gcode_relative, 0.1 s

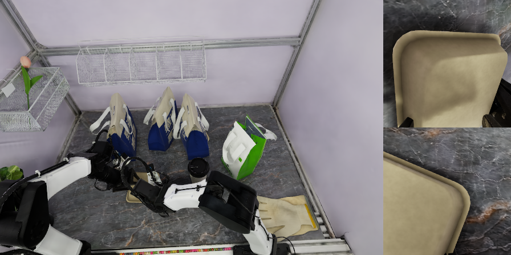R 266 75 17, 63 18 -76, 32 -94 5, 0. L 264 170 55, 1 -56 -83, 6 -82 56, 61. Camera -88 -67 824, 64 -1 -77, -4 -100 -2

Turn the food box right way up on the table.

T2 G91 G1 X0.0 Y0.0 Z0.0 A0.0 B0.0 C0.0 S61.6
